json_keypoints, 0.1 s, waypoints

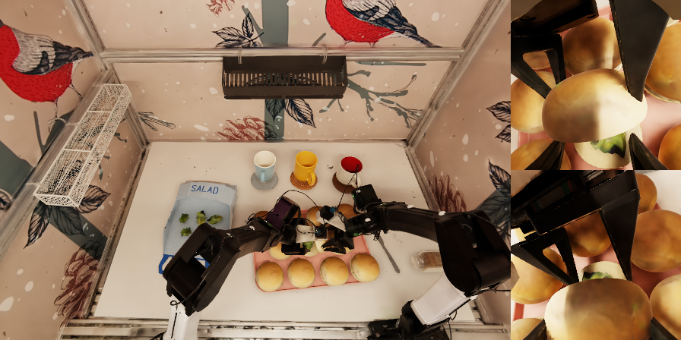R 275 -128 62, 4 77 -63, 96 -21 -20, 70. L 282 -81 47, 8 -67 -74, -96 16 -25, 62. Camera -74 108 897, 61 -5 -79, -10 -99 -1
{"right": {"points": [269.8, -220.7, 138.1, 232.0, -118.2, 71.2, 317.6, -137.5, 53.3]}, "left": {"points": [271.9, -1.5, 136.3, 242.4, -74.8, 37.1, 320.8, -88.0, 57.5]}}

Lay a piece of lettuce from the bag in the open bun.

{"right": {"points": [269.4, -219.9, 138.9, 232.7, -117.5, 71.8, 316.6, -136.7, 54.2]}, "left": {"points": [265.4, 16.5, 147.4, 235.9, -56.6, 48.0, 314.5, -69.9, 68.5]}}
